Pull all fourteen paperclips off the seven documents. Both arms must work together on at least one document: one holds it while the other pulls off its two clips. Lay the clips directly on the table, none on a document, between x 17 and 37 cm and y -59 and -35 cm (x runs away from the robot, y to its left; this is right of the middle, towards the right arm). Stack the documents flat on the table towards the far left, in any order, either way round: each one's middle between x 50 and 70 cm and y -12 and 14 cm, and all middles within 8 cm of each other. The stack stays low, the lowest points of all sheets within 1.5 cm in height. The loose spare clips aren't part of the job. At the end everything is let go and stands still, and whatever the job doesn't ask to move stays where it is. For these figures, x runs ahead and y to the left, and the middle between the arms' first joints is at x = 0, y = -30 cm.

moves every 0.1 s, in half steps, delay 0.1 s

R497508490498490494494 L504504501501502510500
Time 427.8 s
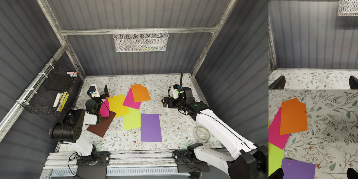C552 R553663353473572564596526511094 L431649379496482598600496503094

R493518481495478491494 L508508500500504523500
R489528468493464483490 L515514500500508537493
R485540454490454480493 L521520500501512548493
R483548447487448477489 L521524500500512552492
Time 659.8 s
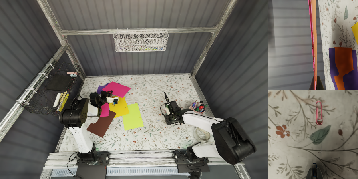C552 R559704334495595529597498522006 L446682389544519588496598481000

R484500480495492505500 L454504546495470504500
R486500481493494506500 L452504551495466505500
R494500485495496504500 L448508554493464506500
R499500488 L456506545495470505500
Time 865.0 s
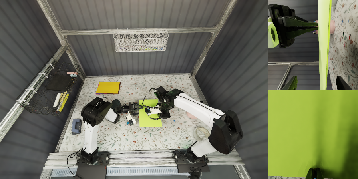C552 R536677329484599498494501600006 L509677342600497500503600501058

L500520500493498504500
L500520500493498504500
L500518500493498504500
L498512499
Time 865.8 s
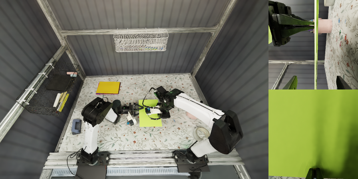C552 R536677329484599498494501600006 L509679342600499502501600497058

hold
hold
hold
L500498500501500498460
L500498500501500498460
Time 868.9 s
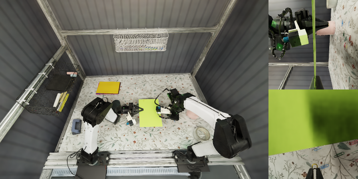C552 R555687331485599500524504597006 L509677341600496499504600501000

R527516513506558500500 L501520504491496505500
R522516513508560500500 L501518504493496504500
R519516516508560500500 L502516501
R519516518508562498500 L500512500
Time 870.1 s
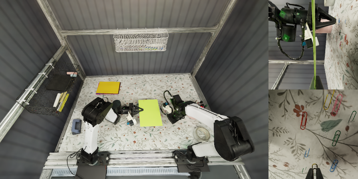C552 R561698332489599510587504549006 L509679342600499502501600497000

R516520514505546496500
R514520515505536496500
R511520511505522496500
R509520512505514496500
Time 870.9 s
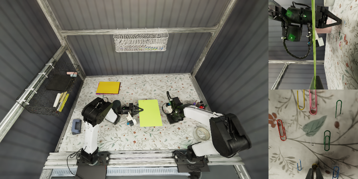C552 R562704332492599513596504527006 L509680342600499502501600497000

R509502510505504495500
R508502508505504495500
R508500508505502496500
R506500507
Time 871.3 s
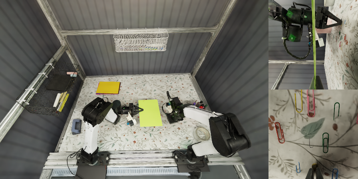C552 R563704333493599514597503526006 L509680342600499502501600497000

R505500503
R503498503
R502498501
hold
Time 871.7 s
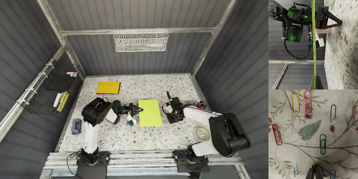C552 R563704334494599515597502526006 L509679342600499502501600497000

hold
R500498500500500500514
R500498500500500500511
R500498500500500500506
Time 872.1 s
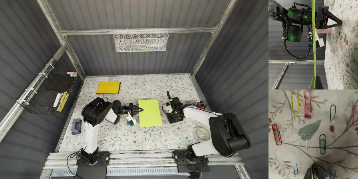C552 R563704334494599515597502526015 L509679342600499502501600497000

hold
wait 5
R499470502500504500500
R498442507500508500500
R492418523500522500500
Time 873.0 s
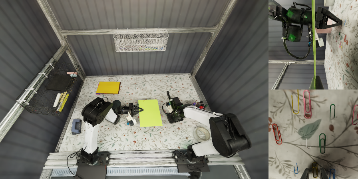C552 R563703333495599515597502525018 L509679342600499502501600497000

R485410535500536500500
R482414534496546499500
R482422526493552498500
R485430523489554497500
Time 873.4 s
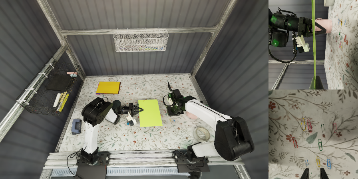C552 R561687342495598521599503510018 L509679342600499502501600497000

R489434520487556497500
R479440522489556497500
R467446524489556497500
R446468523489550497500
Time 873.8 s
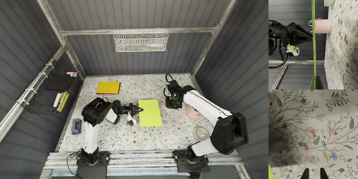C552 R557674348499598520599504484018 L509679342600499502501600497000

R435486522491546496500
R442500514490538494500
R438506515492534494500
R435506520495534495500
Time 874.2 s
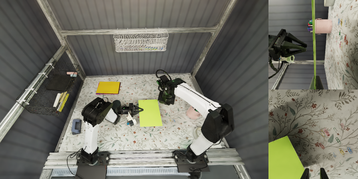C552 R546670353502599517594504466018 L509679342600499502501600497000

R426508524496532495500
R422510526496532495500
R422512526496532495500
R424512525496534495500
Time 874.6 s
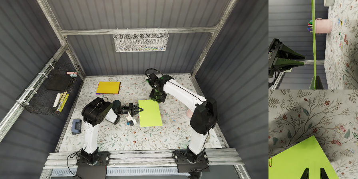C552 R533670357504599516589504454018 L509679342600499502501600497000

R454512513496526493500
R461516509496522493500
R468518503493520491500
R461520509495516491500
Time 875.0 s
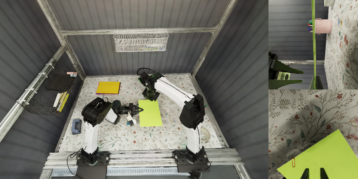C552 R523670361505599515583505444018 L509679342600499502501600497000

R462524504495514491500
R479524498495510491500
R486524495495508491500
R491522496495504491500
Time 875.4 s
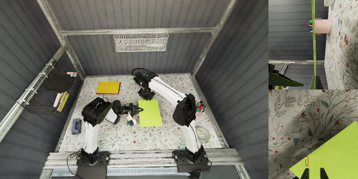C552 R516671362506599515579504439018 L509679342600499502501600497000

R485524500496502493500
R485528498496500493500
R484528496496500493500
R482528497498500492500
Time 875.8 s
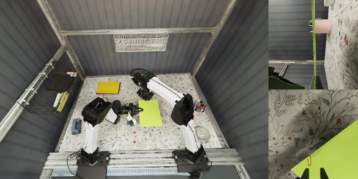C552 R514672362506599514579504438018 L509679342600499502501600497000

R483526498498500492500
R489522499498500492500
R496520501498500492500
R500518500498500492500
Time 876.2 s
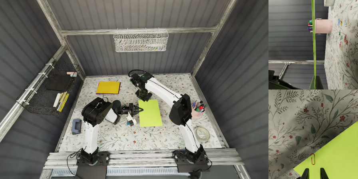C552 R512673362506599514579504438018 L509679342600499502501600497000

R502518499498500492500
R502518499498500492500
R499516498498500492500
R499510498
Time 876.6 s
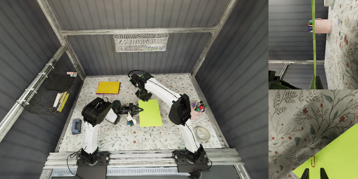C552 R512675362508599513579502438018 L509679342600499502501600497000

hold
hold
hold
hold
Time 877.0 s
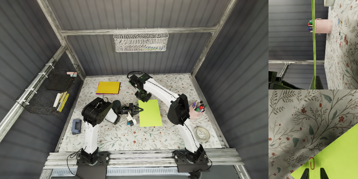C552 R512676362510599513579500438018 L509679342600499502501600497000

hold
R499502504501498502500
R498504507501496502500
R498506507
R498504507
R498508507
R498510507
R498514507
R497516505
R499520504
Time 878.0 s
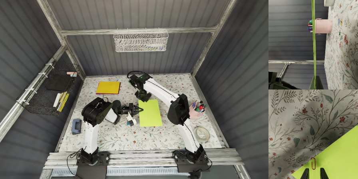C552 R512676362510599513579501439018 L509679342600499502501600497000

R501522502
R501520502
R501520502
R501518504
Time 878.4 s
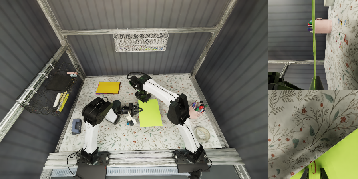C552 R512678362510599513579500439018 L509679342600499502501600497000

R501520502
R501520502
R501520502 L501496502
R501520502 L501492502
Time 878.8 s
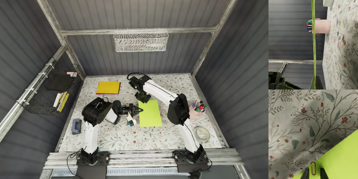C552 R512680362510599513579500439018 L509681342600500502500600495000

R501520502 L501488502507500496500
R501516502 L501486502509500495500
R501512502 L501484502511502495500
R502508501 L502482499511502495500
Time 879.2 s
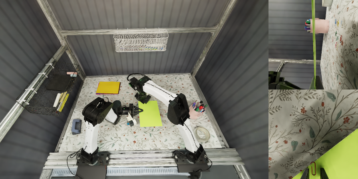C552 R512682362510599513579500439018 L509682342600501503500600492000

R502508501 L502480499511502495500
R502506501 L502480499511502495500
R501506502 L501480502512502497500
R500506500 L500480500512502497500
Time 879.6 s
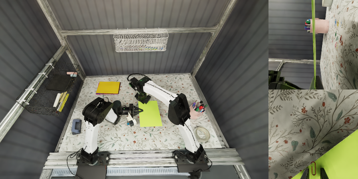C552 R511682362509599514580501439018 L509682342600501503500600491000

R500508500 L502482499512502497500
R499506498 L502482499512502497500
R499506498 L502482499512502497500
R499506498 L500482500510502497500
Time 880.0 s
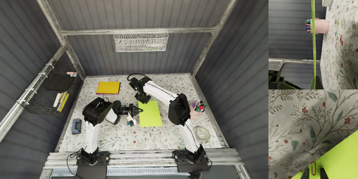C552 R511682362509599514580501440018 L509682342600501503500600492000

R499508498 L502484499510502497500
R499508498 L502484499509502495500
R499508498 L502484499507502496500
R499508498 L500484500507502496500
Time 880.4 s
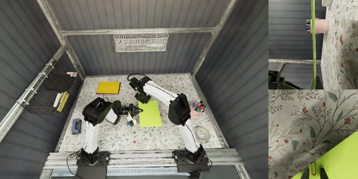C552 R511682362509599514580501440018 L509682342600501502500600493000

R501508498 L500484500507500496500
R499508498 L502484499507502496500
R499508498 L502484499507502496500
R499508498 L500484500507500496500
R499510498 L500484500507500496500
R499510498 L501486502507500496500
R499510498 L501486502507500496500
R501510498 L501486502507500496500
R501510498 L501486502505500496500
R501510498 L501486502505500496500
R499512496 L501488502505500496500
R499512496 L501488502505500496500
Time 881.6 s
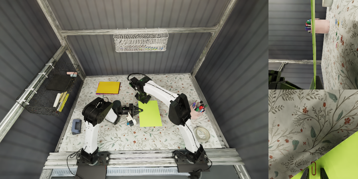C552 R511681362509599515580502440018 L509682342600500502500600493000

R499514496 L501490502506500498500
R501514498 L501490502508500498500
R501514498 L501490502508498498500
R501514498 L500490500508498498500
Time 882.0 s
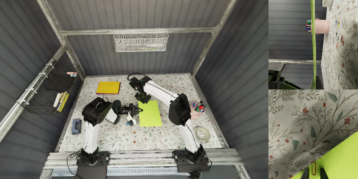C552 R511681363509599515580502440018 L509681342600500502500600493000

R501514496 L500492500508498498500
R499516496 L500492500508500498500
R499516496 L500494500508498498500
R501516496 L500494500505498496500
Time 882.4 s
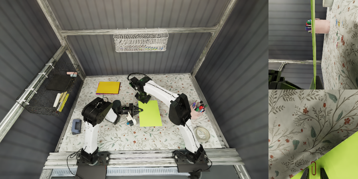C552 R511681363509598515580502440018 L509681342600500502500600493000

R501518496 L500494500505498496500
R499516496 L500492500505500496500
R501516496 L500492500505500496500
R501516496 L500492500505500496500
R501516498 L500492500505500496500
R499516496495500497495 L500492500505500496500
R499516498495500497495 L500492500505500496500
R498516499496500499493 L500492500505500496500
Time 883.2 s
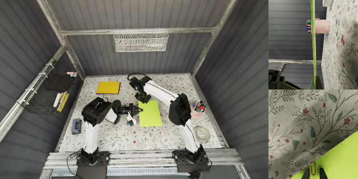C552 R512681362509598515580502440015 L509681342600500502500600493000

R498514499496502499495 L500492500505500496500
R496514499496502499495 L500492500505500496500
R495516497496502499495 L500492500507500496500
R497516497496502499495 L500492500507500496500
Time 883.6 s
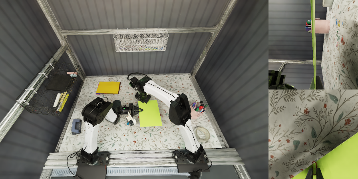C552 R511681363509598516581502441007 L509681342600500502500600493000

R499516496496502499495 L500492500505500496500
R499516498496502499495 L500492500505500496500
R499516496496502499506 L500492500508500498500
R499514496 L500492500508500498500
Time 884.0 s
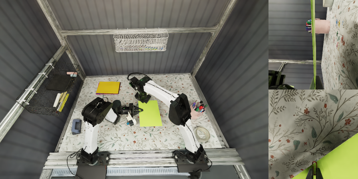C552 R511681363508598516581502441006 L509681342600500502500600493000

R497514497 L500492500508500498500
R499514496 L500492500508500498500
R499514496 L500492500508500498500
R499514496 L500492500508500498500
R497514497 L500492500508500498500
R497514497 L500492500508500498500
R503514503497502497500 L500492500508500498500
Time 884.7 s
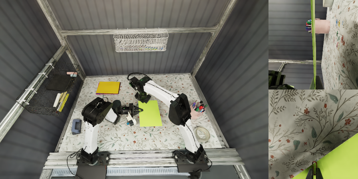C552 R511681363509598516581502441006 L509681342600500502500600493000

R509516510501502496500 L500492500505500496500
R514516519502500493500 L500492500
R520516526504502493500 L500492500
R528516536504502493500 L500492500
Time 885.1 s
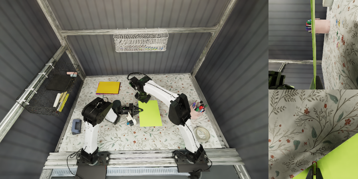C552 R511680363509598515581502441006 L509681342600500502500600494000

R537516546504502493500 L500492500
R551516559502502491500 L501492498505500496500
R565516569504502491500 L501492496505502496500
R591518568504490491500 L499494490505504496500
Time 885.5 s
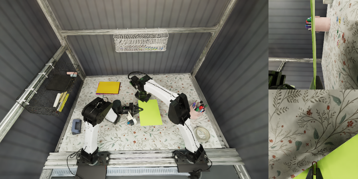C552 R512681366507599515582503442006 L509681344600500504500600493000

R612518561503476489500 L499492488507506496500
R618514546503462489500 L500492492508504498500
R605488534505452496500 L497506503
R561456525509454504500 L496518516485490504500
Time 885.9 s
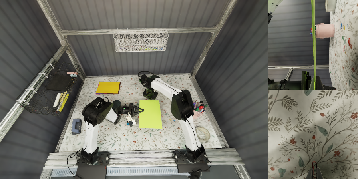C552 R530691374511599510585495448006 L510677339600496495505600505000

R546438523513450509500 L465528522475482509500
R547440520514446513500 L435534522472480512500
R542450511511456509500 L435536514470484512500
R538456494511464509500 L433534506470488512500
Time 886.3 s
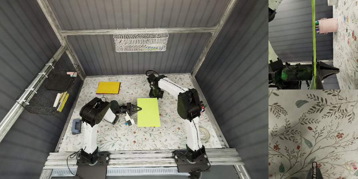C552 R540691375508599510594496467006 L505674342600494502506599509000

R523460477513468509500 L429536505472488512500
R514462461513470509500 L421538499470490512500
R508462452515474510500 L425540506468488513500
R501464450517478510500 L433542506466486511500
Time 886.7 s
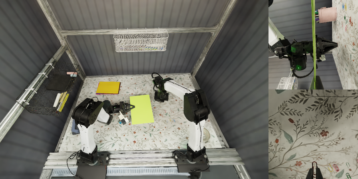C552 R547693368506600508598495480006 L493672346599495512504599512000

R498470440517480510500 L438552509459486511500
R493466469519486509500 L459562501453490511500
R489470466519486509500 L462568513448486508500
R487476462519486509500 L462570519444480507500
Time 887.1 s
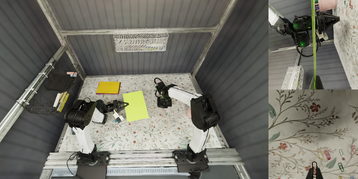C552 R550695356505600508599496488006 L483669349598494521502598519000

R490480449517484510500 L455572527444474507500
R491482444515478510500 L448572543442466508500
R490486449515472510500 L444574555441460506500
R488482470515476510500 L456578543441466504500
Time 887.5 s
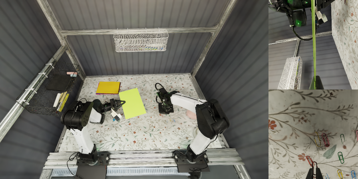C552 R551698345504600509600497495006 L476669354594496533499599517000

R485484477515472510500 L454580550443464503500
R485486481515470510500 L449580557444460501500
R484484488515474510500 L457576547446466500500
R485482490515476508500 L452578553446462500500
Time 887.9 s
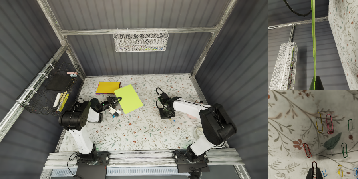C552 R552701337502600509600498507006 L469670363587497550496599513000

R484482494515478510500 L447582556444460499500
R485480498513482509500 L454582546446466498500
R485480498513482509500 L448584552446462498500
R483480498513482509500 L444588555443458497500
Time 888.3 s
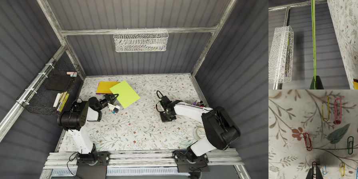C552 R552702334500600510599498515006 L462670371577498564494599510000

R485478498513484509500 L452588544445464496500
R485480500511486509500 L447592548445462496500
R484484502511486509500 L441596551443458495500
R485484504511488509500 L451596542445464494500
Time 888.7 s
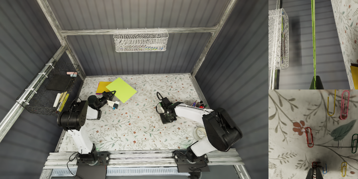C552 R553704332500599510598498521006 L456669380565499576493599507000

R485490506510492508500 L444602546445460494500
R484496509510494508506 L439610550442458493500
R485496506510494508500 L449612541444464493500
R485496506510496508500 L444618546442460493500
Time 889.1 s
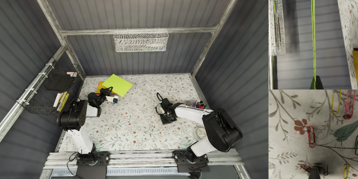C552 R552704331499599511597499523000 L449667388550499587492600505000

R486496508508496506500 L439630548440456492500
R486496508508496506500 L448630539440464494500
R488496508508496506500 L445632542442462493500
R487496506508496506500 L441636543442458493500
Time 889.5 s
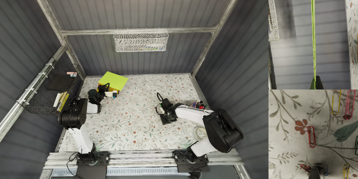C552 R552704331498599512597499523000 L441666397534501594493600502000

R487496506508496506500 L453634532444466491500
R487496506508496506500 L469634515444476491500
R487496506508496506500 L468642511444476493500
R487496506506496507500 L462646519444472493500
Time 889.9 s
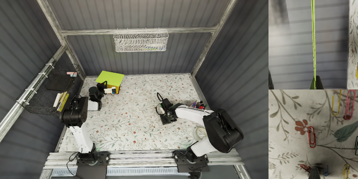C552 R552704331498599512597499523000 L435667404519503598494600498000

R487496506505496505500 L468644513446476492500
R487496506505496505500 L477640500448482491500
R487496506505496505500 L479644493448486491500
R487496506505496505500 L478648496448486491500
